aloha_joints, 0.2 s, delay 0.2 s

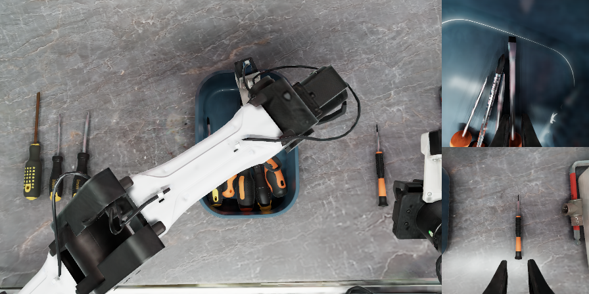R joints 10 44 34 -51 3 9, 201 -278 116, 49 4 -87, 1 -100 -4, 24. L joints -54 140 118 -66 -8 -71, 304 -69 17, 14 6 -99, 31 -95 -1, 14. Camera 159 -1 777, 16 0 -99, -1 -100 0
[-0.945, 2.439, 2.061, -1.145, -0.147, -1.238, 0.15, 0.181, 0.766, 0.594, -0.888, 0.044, 0.156, 0.25]

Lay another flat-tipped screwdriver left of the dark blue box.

[-0.947, 2.440, 2.065, -1.146, -0.147, -1.240, 0.00, 0.181, 0.766, 0.594, -0.888, 0.044, 0.156, 0.26]
